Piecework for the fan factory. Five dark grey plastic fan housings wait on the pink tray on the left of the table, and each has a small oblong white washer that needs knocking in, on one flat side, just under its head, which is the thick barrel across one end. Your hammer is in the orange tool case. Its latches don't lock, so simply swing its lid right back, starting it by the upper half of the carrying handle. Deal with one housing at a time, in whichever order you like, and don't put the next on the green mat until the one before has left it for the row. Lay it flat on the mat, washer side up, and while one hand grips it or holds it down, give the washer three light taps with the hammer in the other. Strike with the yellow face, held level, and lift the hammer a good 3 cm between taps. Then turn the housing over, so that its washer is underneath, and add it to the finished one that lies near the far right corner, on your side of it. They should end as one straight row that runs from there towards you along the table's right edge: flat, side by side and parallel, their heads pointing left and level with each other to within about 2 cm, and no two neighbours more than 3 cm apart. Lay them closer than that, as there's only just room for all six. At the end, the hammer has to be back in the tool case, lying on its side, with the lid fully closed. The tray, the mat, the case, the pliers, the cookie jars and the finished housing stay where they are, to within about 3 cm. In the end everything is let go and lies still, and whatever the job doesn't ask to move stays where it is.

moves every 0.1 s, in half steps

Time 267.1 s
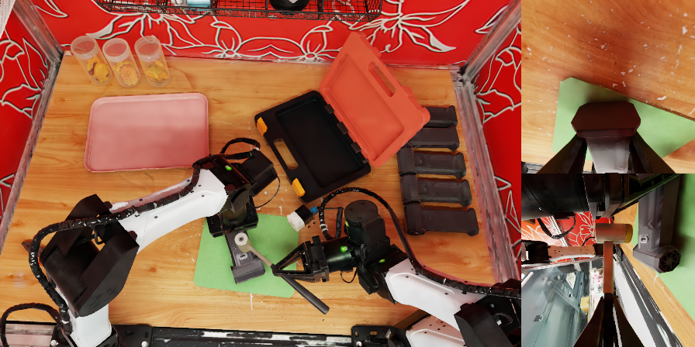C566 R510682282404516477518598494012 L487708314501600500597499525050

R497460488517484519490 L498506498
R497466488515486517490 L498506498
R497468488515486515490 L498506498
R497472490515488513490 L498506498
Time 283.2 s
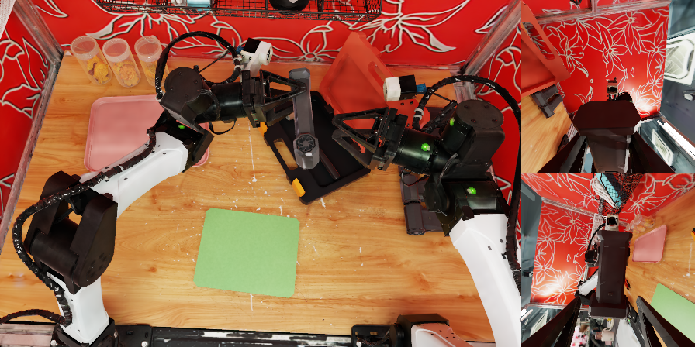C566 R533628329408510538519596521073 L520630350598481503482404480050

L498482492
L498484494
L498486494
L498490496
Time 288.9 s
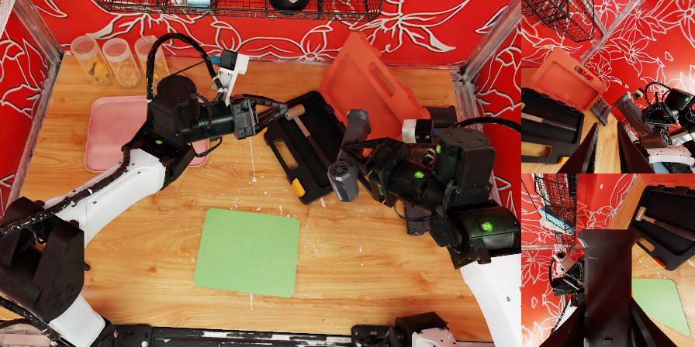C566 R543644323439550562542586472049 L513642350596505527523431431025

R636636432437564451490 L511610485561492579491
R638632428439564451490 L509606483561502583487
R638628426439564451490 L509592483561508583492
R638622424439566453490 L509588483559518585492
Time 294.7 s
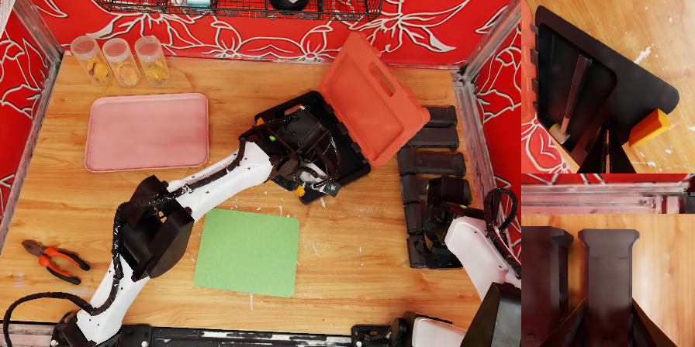C566 R604707296540592497496498400049 L529703342531591526449539424005

L500510498
L500510498
L500510498
R500504500 L500510498
R500506500 L500510498
R500506500 L500510498
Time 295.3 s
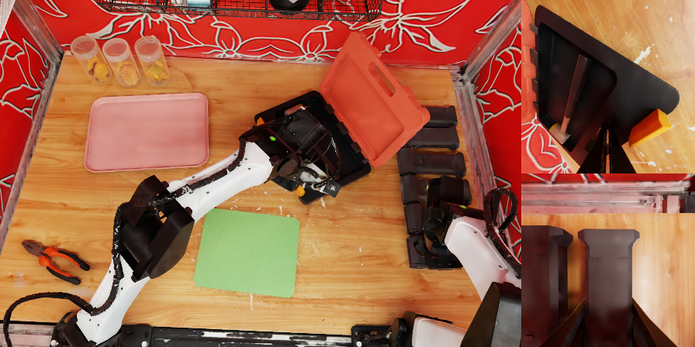C566 R604707296540592497496498400049 L529703342531591526449539424005

R500504500 L500510498
R500504500498500500515 L500510498
R500504500498500500515 L500510498
R500504500498500500513 L500510498
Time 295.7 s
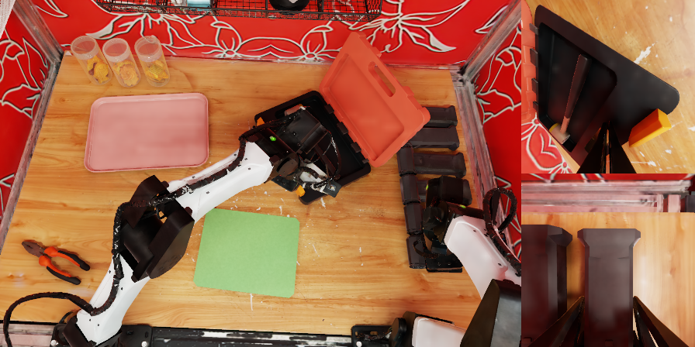C566 R604708296540592496496498400063 L529703342531591526449539424005

L500510498
L500510498
L500510498
L500510498
L500510498
R500496496 L500510498
R500492496 L500510498
R498480494 L500510498
R498468494 L500510498
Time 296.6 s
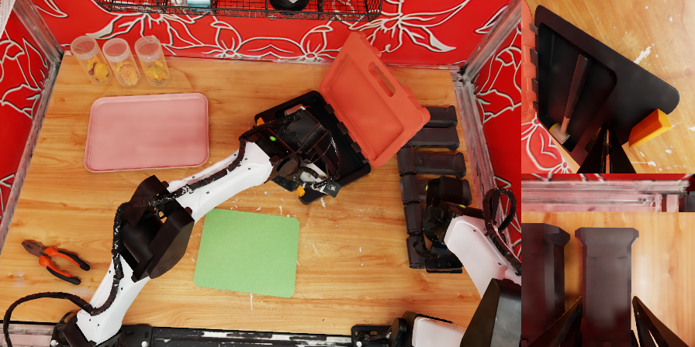C566 R604708296539592495496497400063 L529703342531591526449539424005

R496452498500500498500 L500510498
R496442504 L500510498
R496440506 L500510498
R498442502 L500510498
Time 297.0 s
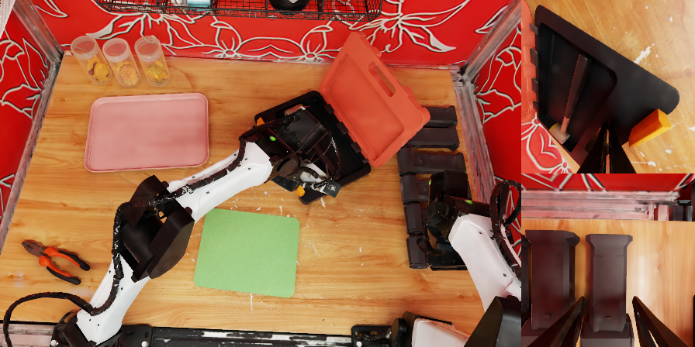C566 R603701296540592496497497400063 L529703342531591526449539424005

R498454498 L500510498
R498462500502502496500 L500510498
R498470506504494498500 L500510498
R499470518508486498500 L500510498
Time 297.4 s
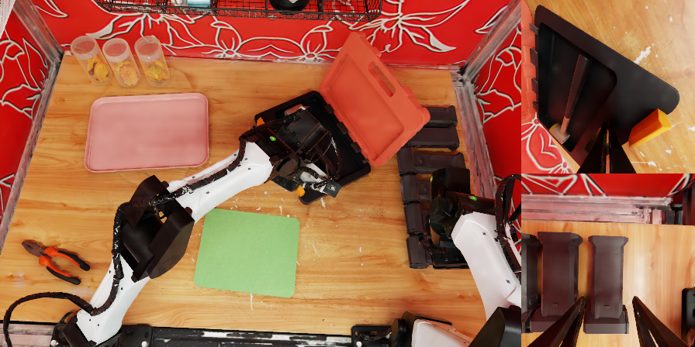C566 R603697296540592496499496400063 L529703342531591526449539424005

R498458542516466497500 L500510498
R493448562524446499500 L500510498
R487436585532426500500 L500510498
R482428599538414500500 L500510498
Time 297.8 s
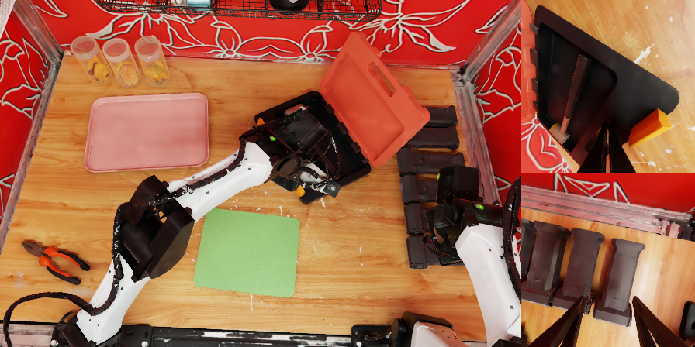C566 R601692302538591513523504403063 L529703342531591526449539424005

R478424607540406500500 L500510498
R478420611542402500500 L500510498
R476416616544400500500 L500510498
R473412618546396499500 L500510498
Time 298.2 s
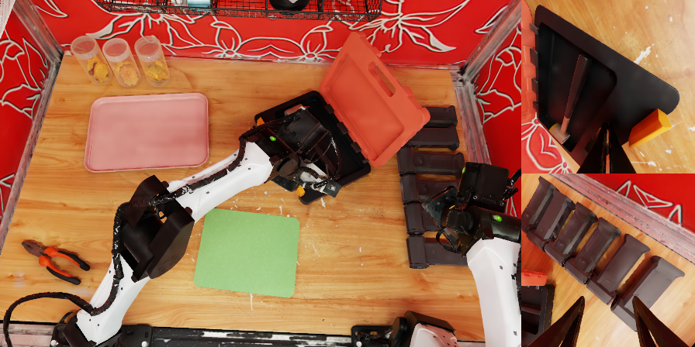C566 R599684313524588540560519422063 L529703342531591526449539424005

R469406618550394499500 L500510498
R466404616550394499500 L500510498
R464404612552394499500 L500510498
R462402608552392499500 L500510498
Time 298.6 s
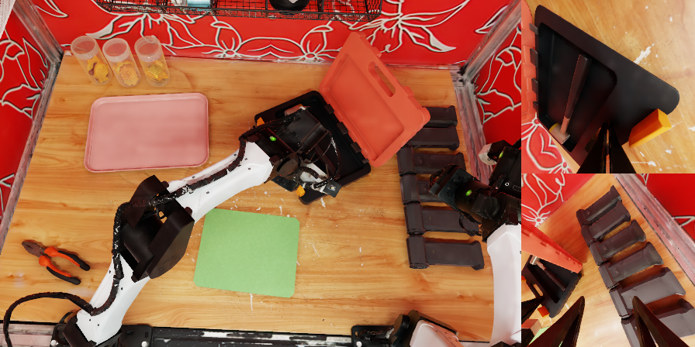C566 R597675326498581559586531460063 L529703342531591526449539424005

R462400604554392499500 L500510498
R459400598556394499500 L500510498
R459404588552398501500 L500510498
R458410576548404503500 L500510498
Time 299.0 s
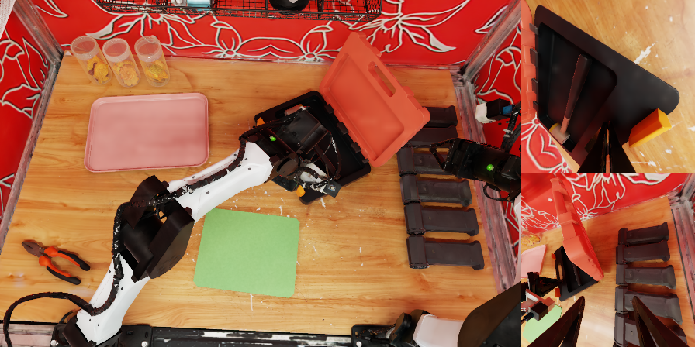C566 R595665341468569565593535509063 L529703342531591526449539424005

R465422560542422504500 L500510498
R470436544534438504500 L500510498
R473452520524458507500 L500510498
R478462509518474507500 L500510498
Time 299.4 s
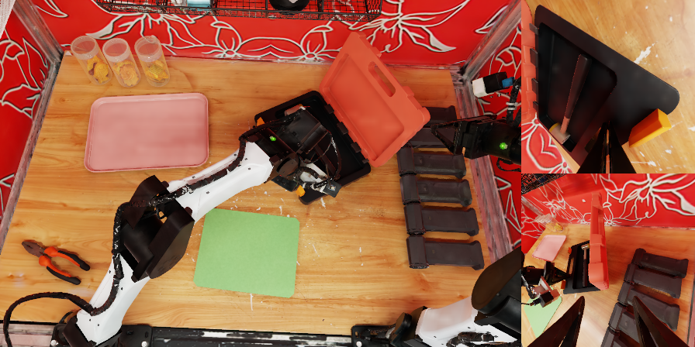C566 R593659349451562562587532537063 L529703342531591526449539424005

R482472499514484507500 L500510498
R486474501512490507500 L500510498
R490474503512492505500 L500510498
R492474504510494505500 L500510498
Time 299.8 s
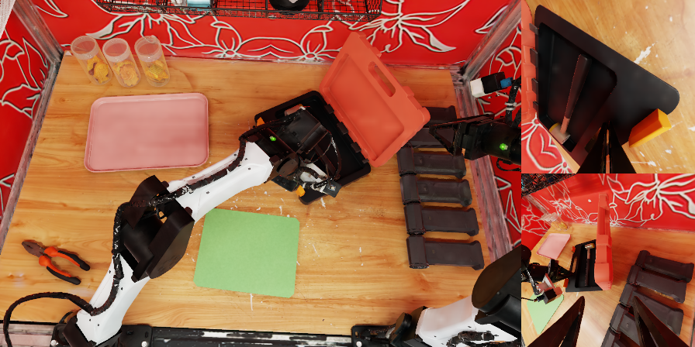C566 R592659348448560561585532541063 L529703342531591526449539424005

R492476504510494505500 L500510498
R496480504508496504500 L500510498
R498488502 L500510498
R500494502 L500510498
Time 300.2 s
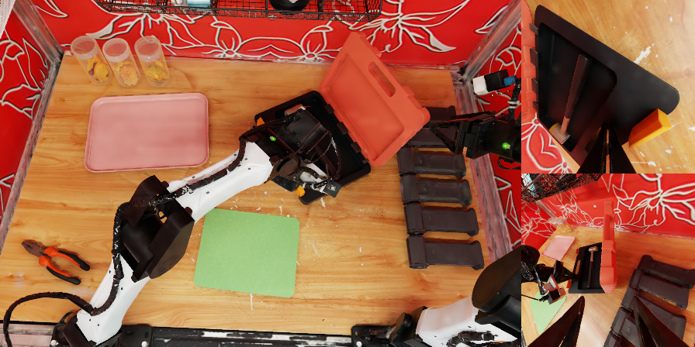C566 R591656348445556562584533544063 L529703342531591526449539424005

L500510498
L500510498
L500510498
L500510498
L500510498
R498504508 L500512498
R497506514 L500512498
R484518529500502498500 L500514498
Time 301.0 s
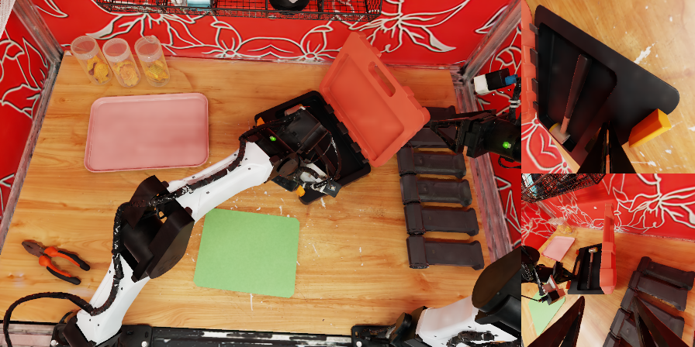C566 R592656349445556563584532545063 L529703342531591526449539424005

R476532539 L500516498
R463548550498504498490 L500516498
R459566552494506498490 L500516498
R462564544496508494483 L498516496
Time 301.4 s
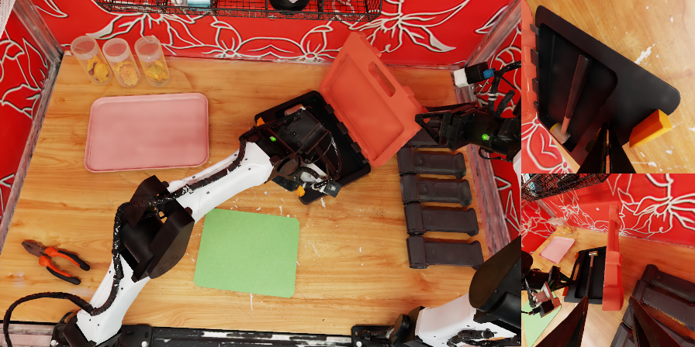C566 R584659356444555563583529548051 L529703342531591527449539424005

R466552536499510488488 L498516496
R469532518505512478494 L498516496
R468514502510512469500 L498516496
R467494488516510463500 L498516496
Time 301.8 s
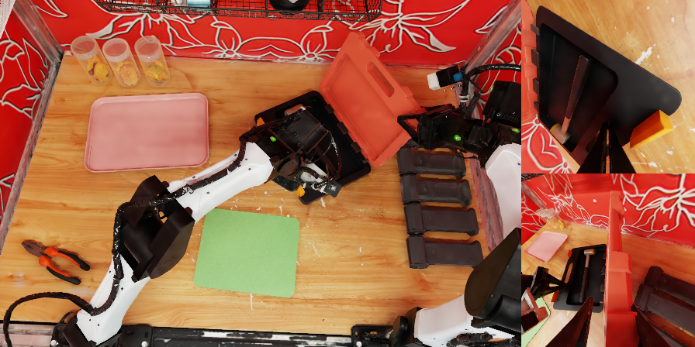C566 R578665358451558565586520547042 L529703342531591527449540424005

R463484480520508463500 L498516496
R463488480520508463500 L498516496
R467492484522508461500 L498516496
R469494484522510459500 L496516496
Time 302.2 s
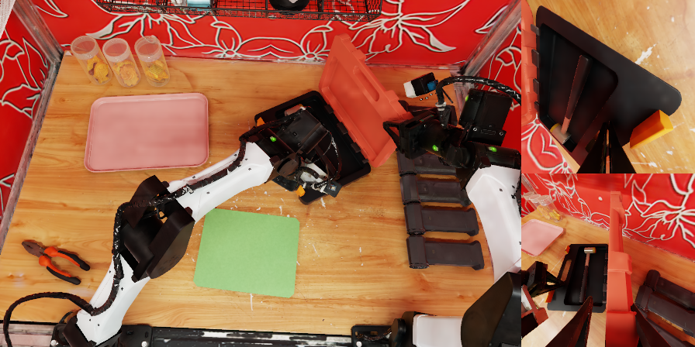C566 R569663353461560570588501548042 L529703342531591527449540424005

R469496484524510459500 L496516496
R469500484524508459500 L498516496
R471502484524508459500 L498516496
R477502487524508461500 L496516496
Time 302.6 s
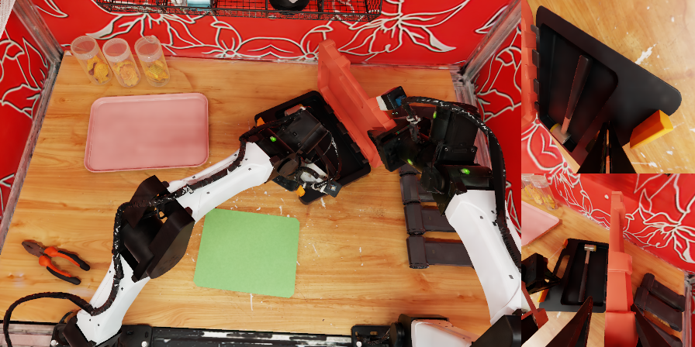C566 R561663349471560575585481549042 L529703342531591527449540424005

R479504489522508465500 L498516496
R490502493519508473500 L498516496
R496500496515510481500 L498516496
R506498502511510487500 L498516496
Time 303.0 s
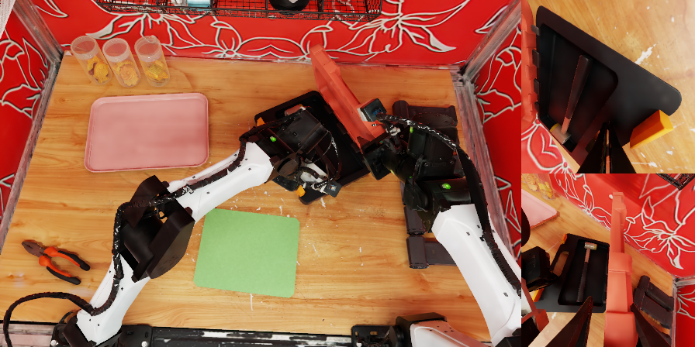C566 R556664347477558578582468548042 L529703342531591527449540424005

R510498501510508491500 L496516496
R510498501508508494500 L498516496
R510500501506506496500 L498516496
R508500500506506496500 L498516496
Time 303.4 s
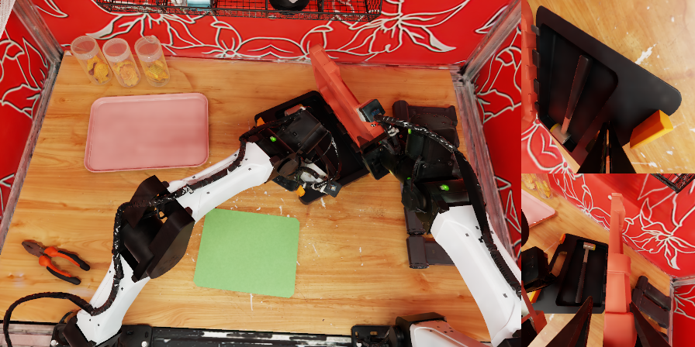C566 R556664347478557579582467547042 L529703342531591527449540424005

R508500500506506496500 L498516496
R506500500504506496500 L498516496
R504498502 L496516496
R502498502 L498516496
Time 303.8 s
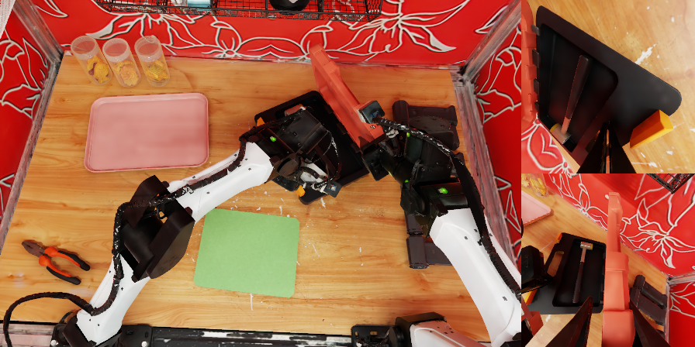C566 R557664347481556581582464544042 L529703342531591527449540424005

L498516496
L498516496
L498516496
L496516496
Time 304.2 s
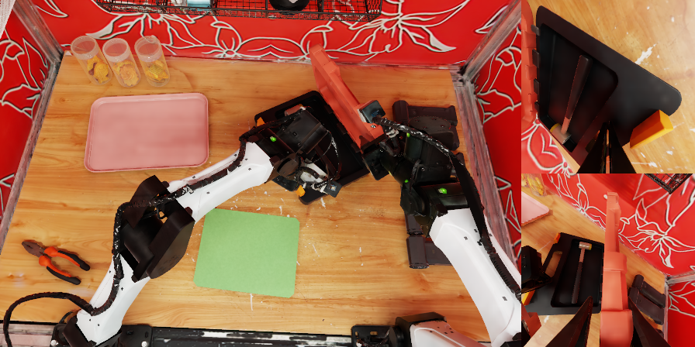C566 R558664347482556581582463544042 L529703342531591527449540424005

R500500496498498502516 L496516496
R502500494496498504516 L498516496
R509492485494498506510 L498516496
R513488475492498508500 L498516496
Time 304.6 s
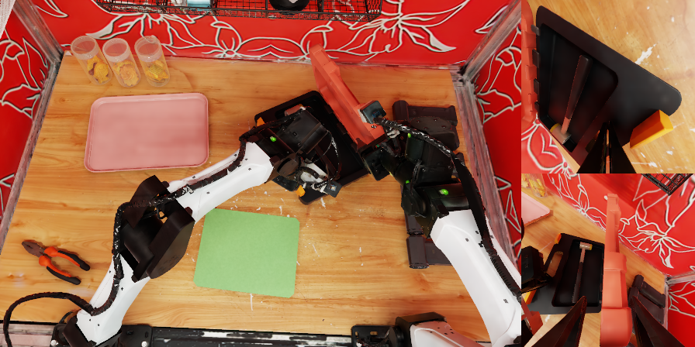C566 R558663346481556581582464544058 L529703342531591527449540424005

R518476457492498508500 L498516496
R519464443492498508500 L498516496
R517452439491496515500 L498516496
R515446439489496519500 L498516496
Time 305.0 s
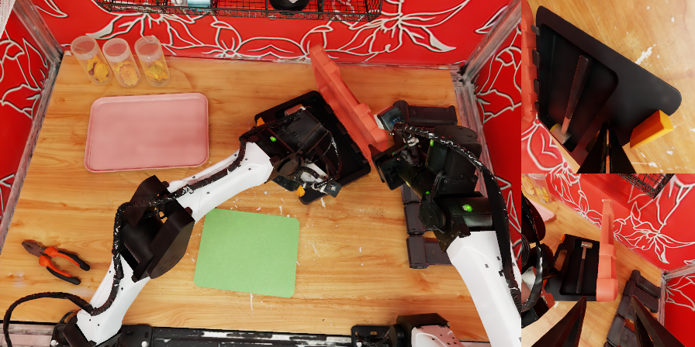C566 R561658340480555581584467543058 L529703342531591527449540424005

R510434471486496537500 L496516496
R502426496483496553500 L498516496
R492426533476498573500 L498516496
R481436555469496590500 L498516496
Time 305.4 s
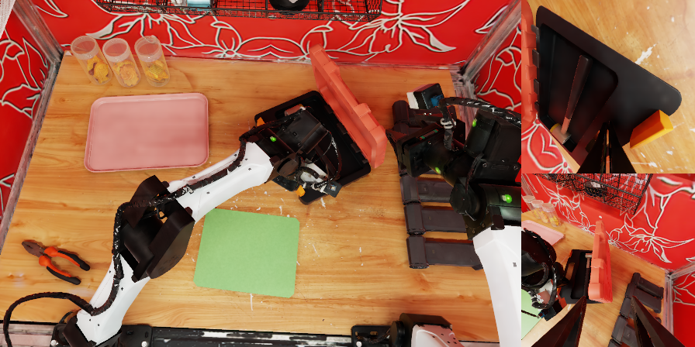C566 R566643341470552580590488542058 L529703342531591527449540424005

R474456566463494598500 L498516496
R472466566460494600500 L496516496
R469484560458492601493 L498516496
R469490560457490599493 L498516496
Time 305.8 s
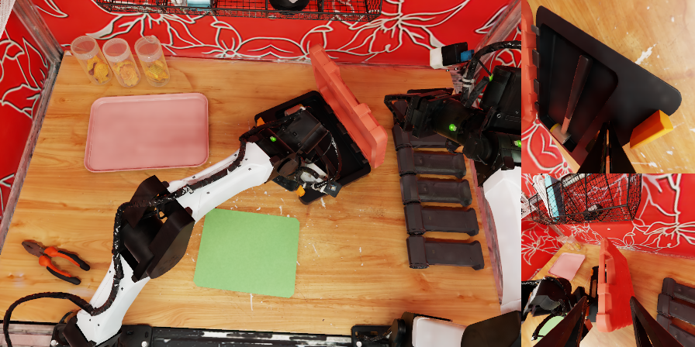C566 R564640353447547571585536539054 L529703342531591527449540424005

R473514558455490597487 L498516496
R475526559455488595491 L498516496
R475538551457488585487 L498516496
R477546545460486576492 L498516496
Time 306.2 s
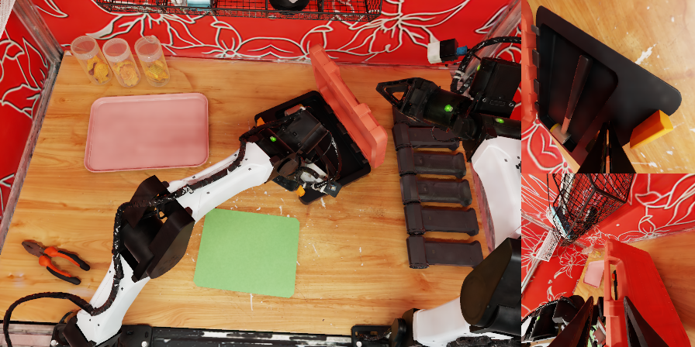C566 R562648363428535560560575527038 L529703342531591527449540424005

R480542529469488558488 L498516496
R483538517474490544491 L496516496
R490518507485492527495 L498516496
R494504502493492516500 L498516496
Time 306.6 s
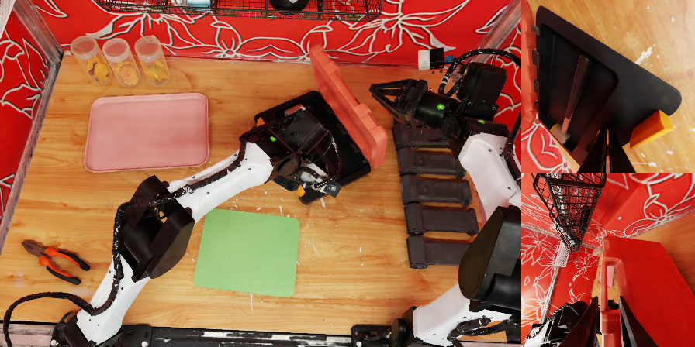C566 R560653367421527555544588520028 L529703342531591527449540424005

R496502500495494512500 L498516496
R498508500494494508500 L498516496
R498510500494496508500 L498516496
R500514500494496506500 L498516496
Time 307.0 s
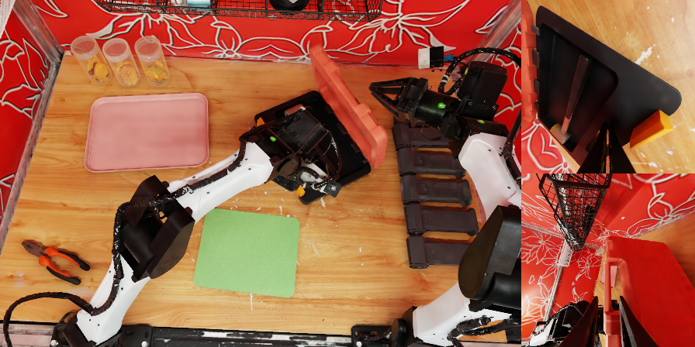C566 R559653367420525554542589520028 L529703342531591527449540424005

R500512500494496506500 L498516496
R500510500496498504500 L498516496
R502504500 L498516496
L498516496
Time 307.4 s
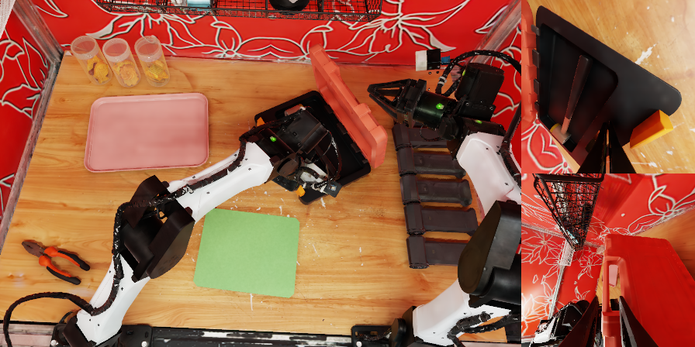C566 R559654367419524553539590519028 L529703342531591527449540424005

L496516496
L496516496
L496516496
L498516496
L498516496
L498516496
R496502500496496500500 L496516496
R490506501494492500500 L498516496
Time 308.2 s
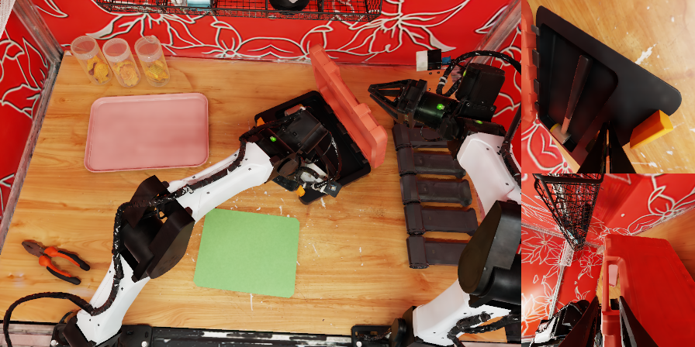C566 R559654367418524552539590518028 L529703342531591527449540424005

R476508505488482501500 L498516496
R465504510486474501500 L498516496
R455500513484468501500 L498516496
R444504505482464503500 L498516496
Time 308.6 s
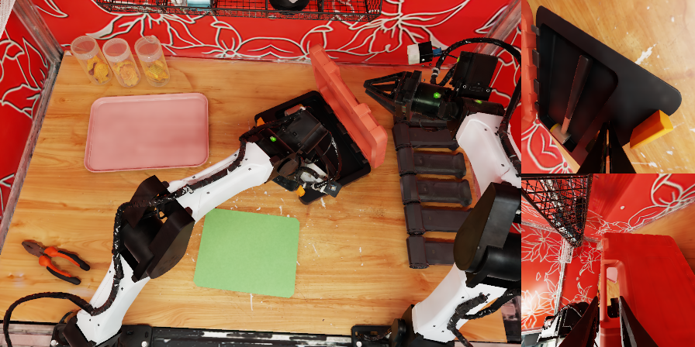C566 R557655371414527543537591516028 L529703342531591527449540424005

R444508497482466503500 L498516496
R447512491484470503500 L498516496
R453510487486474503500 L498516496
R459504486490478503500 L496516496
